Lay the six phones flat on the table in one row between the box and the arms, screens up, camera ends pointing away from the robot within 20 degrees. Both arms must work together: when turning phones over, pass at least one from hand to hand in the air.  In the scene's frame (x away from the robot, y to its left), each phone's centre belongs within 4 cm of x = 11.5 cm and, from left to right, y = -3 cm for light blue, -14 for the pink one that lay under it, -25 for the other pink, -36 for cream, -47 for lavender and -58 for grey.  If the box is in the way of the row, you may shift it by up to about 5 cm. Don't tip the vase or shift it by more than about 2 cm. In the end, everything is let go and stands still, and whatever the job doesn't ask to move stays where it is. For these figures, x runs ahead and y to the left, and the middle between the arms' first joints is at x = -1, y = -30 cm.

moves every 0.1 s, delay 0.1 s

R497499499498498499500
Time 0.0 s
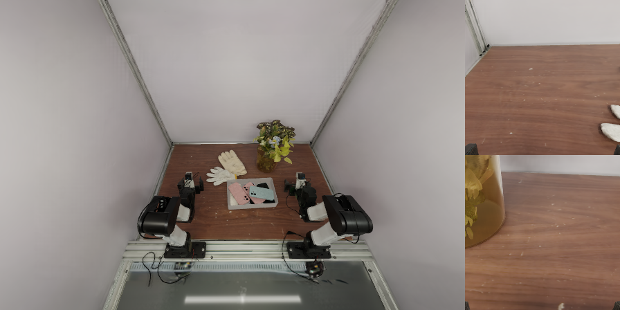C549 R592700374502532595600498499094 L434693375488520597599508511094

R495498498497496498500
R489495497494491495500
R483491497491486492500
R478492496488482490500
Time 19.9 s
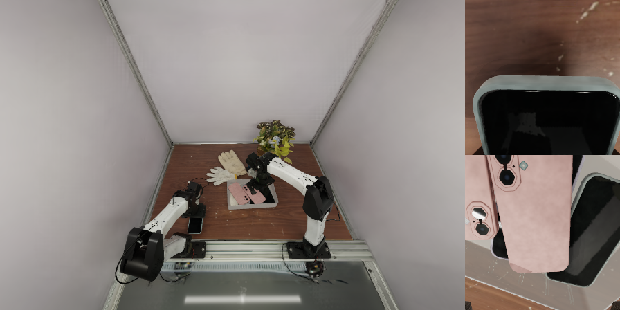C549 R535690352501600498586500552091 L446711324501600505600499499074

L495506482493499502490
L495505483493499502490
L496502486494499501490
L498500492497499501490
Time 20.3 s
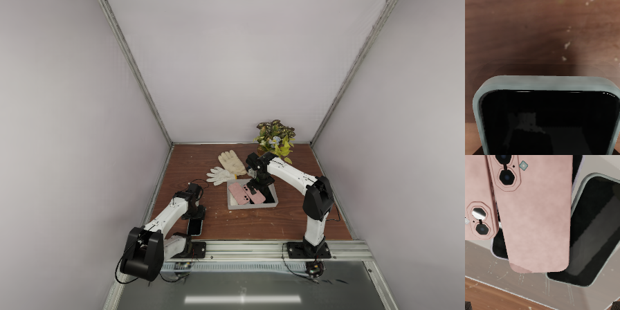C549 R535690352501600498586500552091 L445713322500600501600500499074

L499500495
L500500498
hold
hold
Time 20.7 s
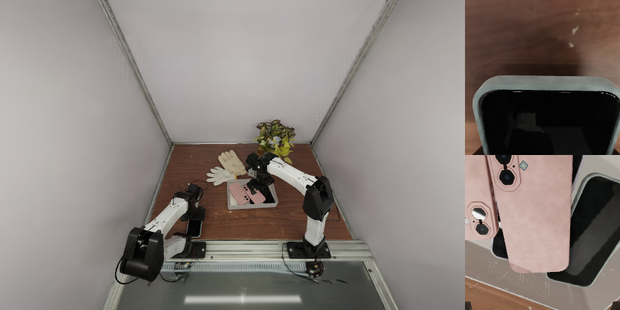C549 R535690352501600498586500552091 L445713320499600499600501500074

hold
R499515499500497500500 L500505501
R497530498501494500500 L500511501
R498534497500493500500 L500512501
R497535499501494501500 L501510504
R497530504502497502500 L501507506
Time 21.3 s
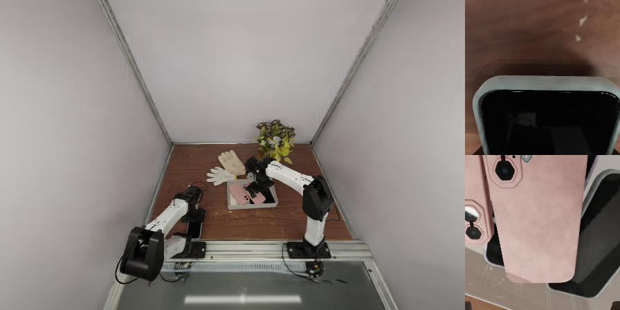C549 R535697350502600496583500555091 L445715318499600498600501500074

R497529504502498502500 L501506507
R498526503 L501506506
R498519502 L501505505
R499516502 L501503504
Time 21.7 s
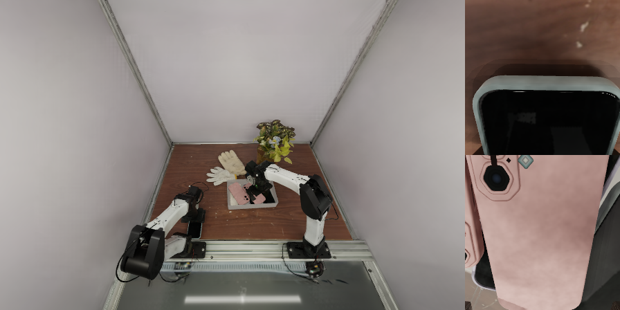C549 R535705351502600497583500556091 L445717319499600498600501500074

R500514501 L501502504
R501515499 L501502504
R502515498 L501502503
R502515498 L501501503
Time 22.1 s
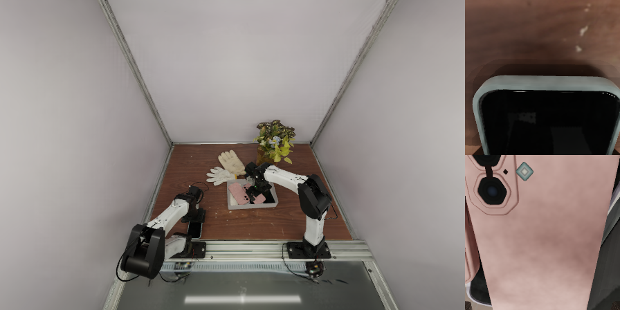C549 R534708351501600499582500557091 L445717319499600499600501500074

R502515498
R502515498
R502512498
R502509498
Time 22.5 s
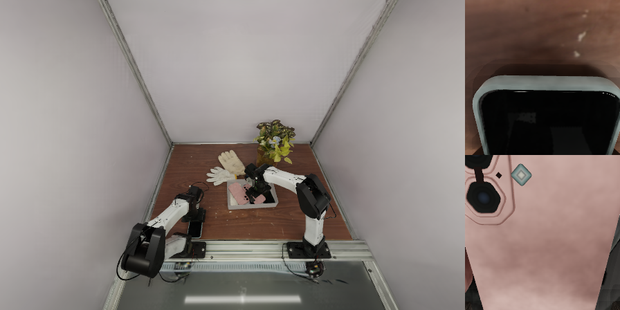C549 R534711352501600499582500557091 L445718320499600499600501500074

R502507497
R503506497
R503505497
R502502498
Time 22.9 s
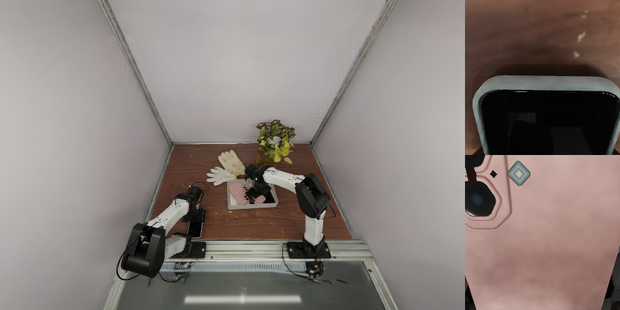C549 R534712351501600498582500557091 L445718320499600499600501500074

R501501500
hold
hold
R501500500500500500466 L500500500500500500521
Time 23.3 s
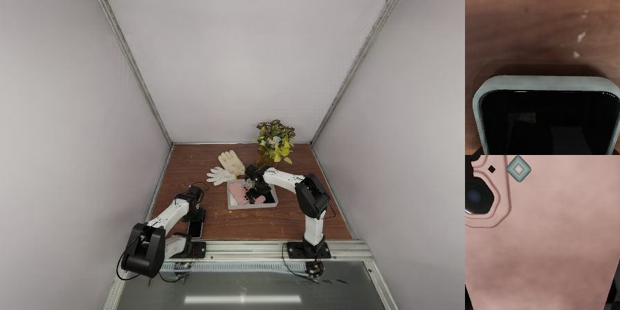C549 R534712351501600498582500557091 L445718320499600499600501500074

R500500499500500499466 L500500500500500500521
R500500500500500499481 L500500500500500500516
R501500500500501499483
R501500500500501499483
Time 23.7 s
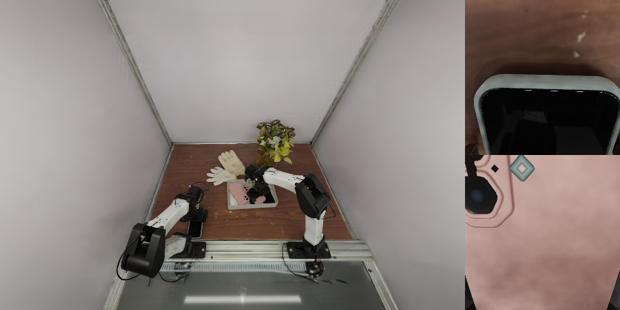C549 R534713351501600498582501557074 L445718320499600499600501500094

R500500501500501500483
R500493501 L500494500
R500486501 L500488500
R499470501 L501474501500500499500
R498455501500500502490 L502462502501500497500
R494448501500501507490 L507459503501500492500
R493449497499502512490 L512462501500501487500
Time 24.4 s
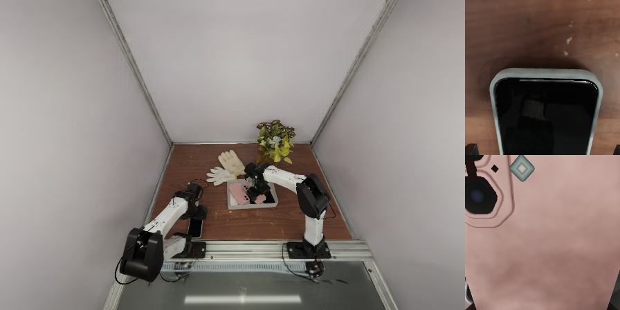C549 R534707351502600497582500557074 L446710322500600502600500500094

R491455491497502519490 L519470500500503481500
R488458489495503525490 L525475501501504476500
R484461490496503530490 L530476504503505472500
R481465488495502532490 L533475508504505470500
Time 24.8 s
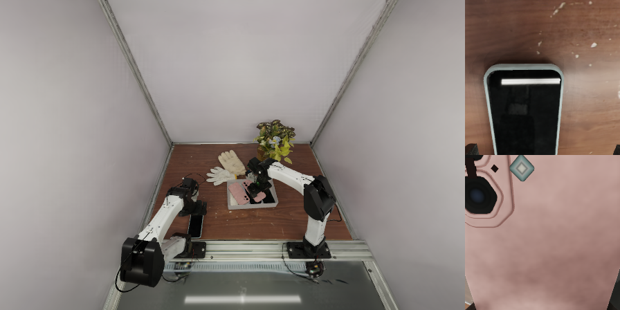C549 R533699350489599493583514554074 L449701324515599504599485501094

R477467488495501533490 L535472511506506469500
R473466491496501535490 L535471513507506469500
R472464493497501536490 L535471513508506468500
R472461493498502537490 L536470514508505468500
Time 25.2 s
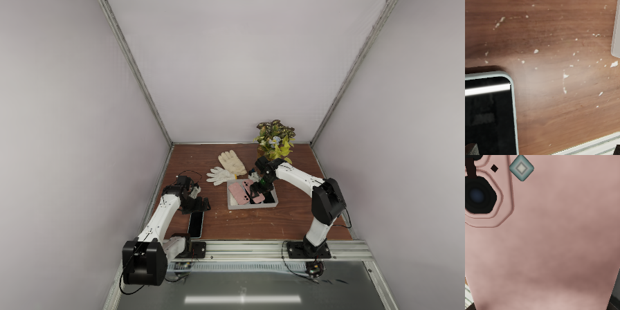C549 R530695346465593485580537547074 L457695326540591507592460499094

R471459494498502538490 L536469516509505467500
R470457494499502538490 L536467518510505467500
R470457494499502538490 L535466520511504467500
R470456494499502539490 L535466520512504467500
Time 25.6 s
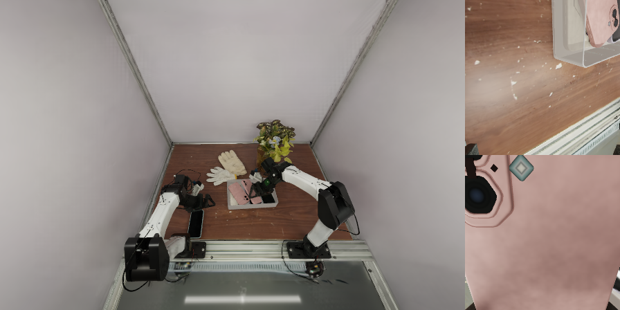C549 R526692343442579482570560540074 L465690329563577508577437496094

R470455495499502540490 L535466520512503467500
R470453496499502540490 L535468519510503466500
R471451496500502540490 L535471517509503466500
R471448496501501541490 L534470516508503466500
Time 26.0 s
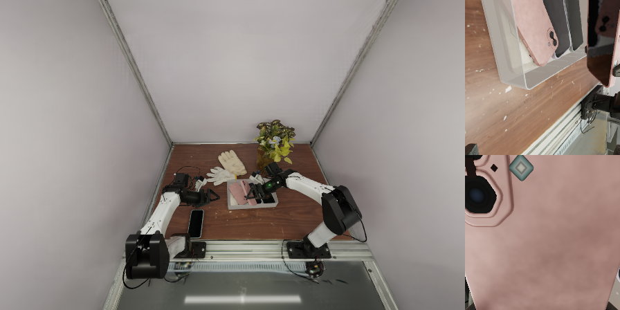C549 R521690339422560481554579530074 L474683335581557513558419490094

R472446496502501541490 L533468516509503466500
R473443497503500542490 L532465517510503465500
R475441498504500541490 L530462517512504466500
R475437496506498541490 L528458517513504468500
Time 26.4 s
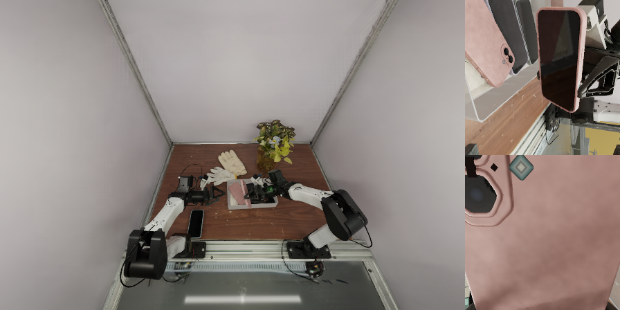C549 R516688338408537486534592517074 L483680338593532516534407489094

R479441495509497534490 L521460513513505474500
R483447493509496530490 L522464509512505478500
R488453491509496526490 L523467505512505481500
R492455492511496522490 L520469501512505485500
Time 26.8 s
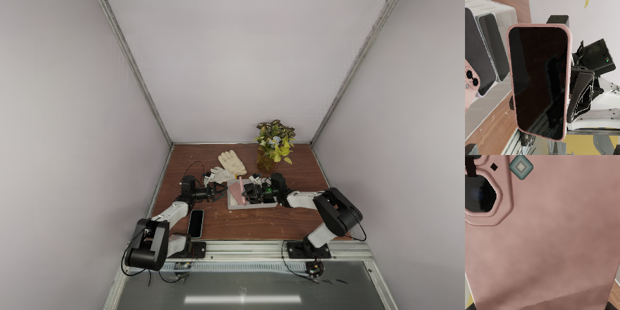C549 R511683338402517490516598513074 L489676343598514517516402487094

R495457494513496518490 L516472500512503489500
R497461494514496514490 L511476501512501492500
R498467493513496511490 L509483500510500495500
R499474493511496508490 L508490500508500497500
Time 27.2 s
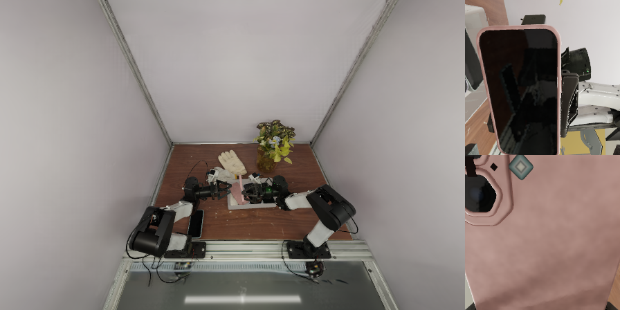C549 R509678338401506490505599513074 L495671344599504514506402482094

R499478493511496507490 L508492500507499498500
R499480494510497506490 L508493501506499498500
R500483496509498505490 L507494502506499498500
R500486498507499504490 L504494502506499499500
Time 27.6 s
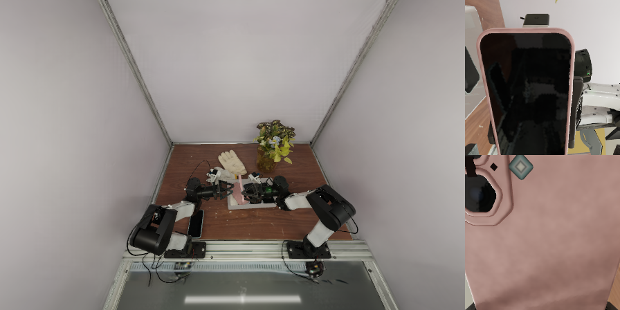C549 R509675337401503487501598517074 L498671344599503513505402481094

R500488500506500503490 L501492502506499499500
R500492501504500502490 L500491502506500499500
R500496502 L500491501506500498500
R500499502 L500491500507501498500
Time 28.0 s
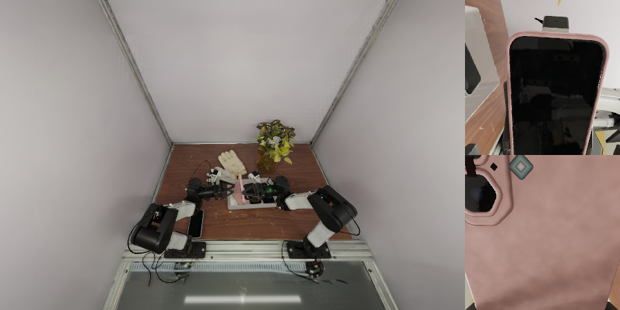C549 R509672336401501486498597522074 L499671344599503514506402482094

R500500503 L500491500507501498500
R499500503 L500493500505501499500
R499500503 L500496501503500499500
R500500502 L500497501
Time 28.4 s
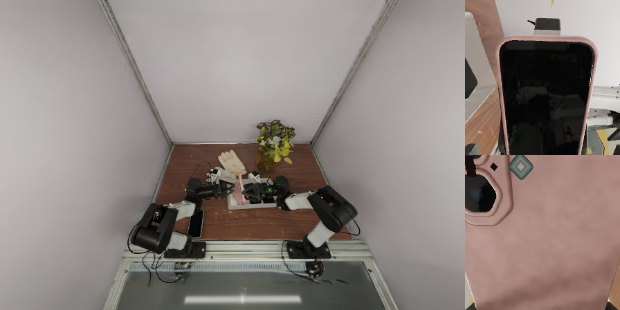C549 R509672336401501486498597523074 L499670344599501515504403478094

hold
R500502501
hold
hold
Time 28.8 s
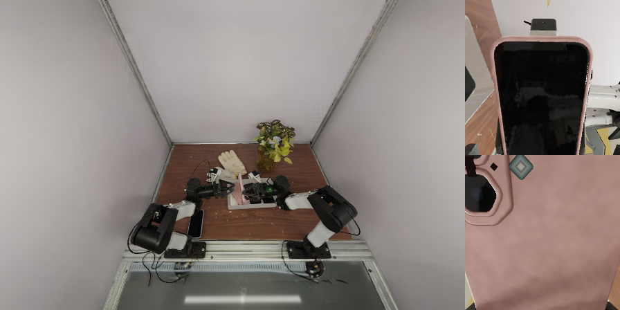C549 R509672336401501486497597524074 L499669344599500515504403476094

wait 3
L505501502500503501500
L511502505500505501500
L515502504500505501500
L517503500500504501500
L512502497
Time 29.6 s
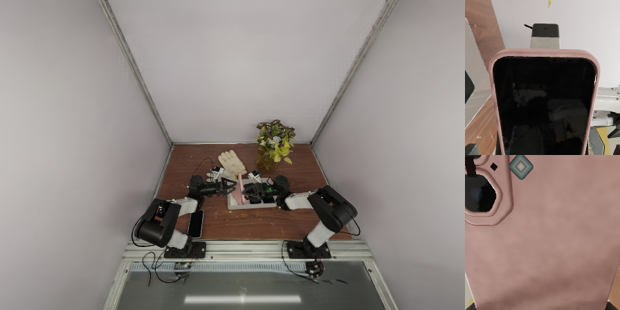C549 R509672336401501486498597523074 L502669346599501511503403476094

L510501500
L508502502
L507502503
L507502502
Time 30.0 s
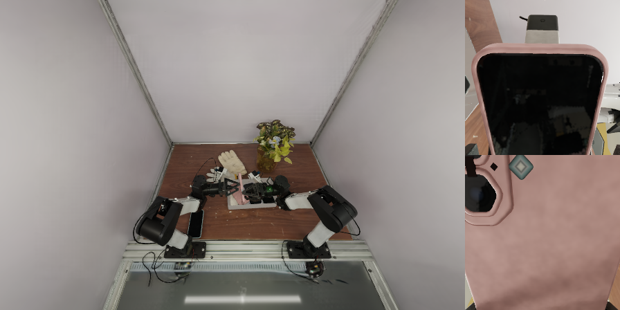C549 R509672336401501486498597523074 L505669345600501509503403476094

L508502503
L506502502
L506502502
L506501502
